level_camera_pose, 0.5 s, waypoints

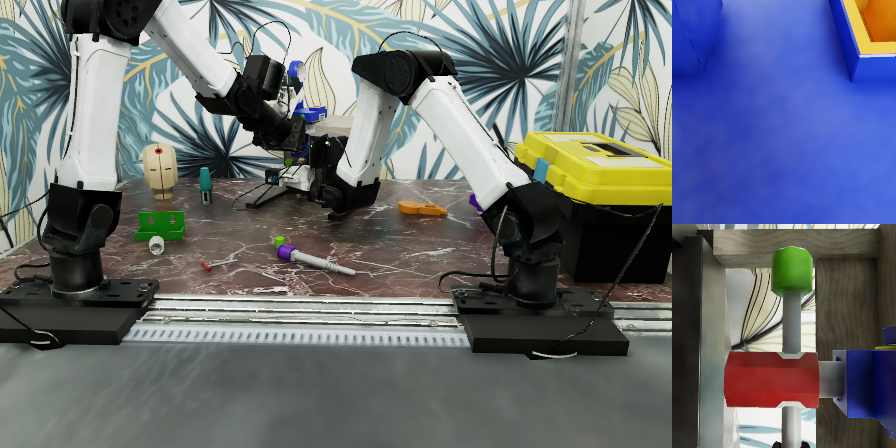R -30 264 1140, -6 2 100, 0 -100 2, 7. L -81 211 1121, 37 48 80, 90 0 -43, 26. Camera 354, 0 32 95, 100 0 0
R492566535494502600500400502007 L480553530537548580590500457026

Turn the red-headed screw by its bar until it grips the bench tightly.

R492565536484501599500400501001 L480553530537548580590500457000
